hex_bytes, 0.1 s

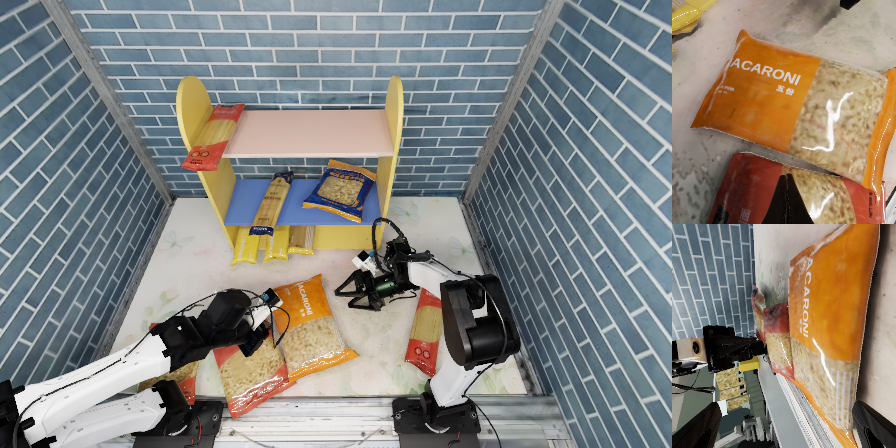R 31 758 378, -91 39 -13, 38 92 9, 92. L -170 769 305, 47 78 41, 66 0 -75, 0. Camera 881, 0 77 64, 100 0 0

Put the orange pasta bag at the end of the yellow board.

8008008008008008000008067FD80F80080D7FDFFF
